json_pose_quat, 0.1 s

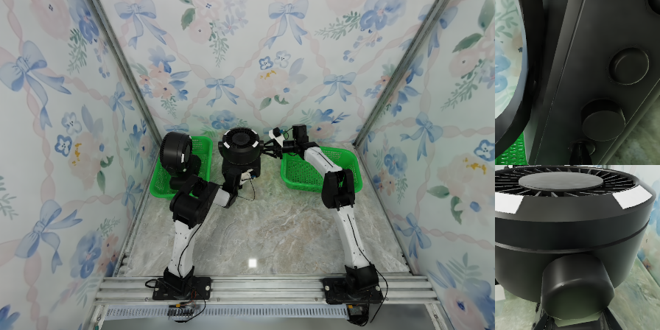R 573 -7 151, 11 97 -23, 99 -11 1, 35. L 505 141 44, 90 -1 -44, -42 -29 -86, 0. Camera -114 76 882, 63 0 -78, 0 -100 0
{"right": {"position": [0.573, -0.007, 0.151], "rotation": [0.414, -0.582, -0.524, -0.464], "gripper": 0.035}, "left": {"position": [0.505, 0.141, 0.044], "rotation": [0.313, -0.681, 0.505, -0.428], "gripper": 0.000}}

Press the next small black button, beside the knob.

{"right": {"position": [0.573, -0.007, 0.148], "rotation": [0.414, -0.584, -0.525, -0.460], "gripper": 0.000}, "left": {"position": [0.498, 0.140, 0.043], "rotation": [0.310, -0.686, 0.505, -0.423]}}
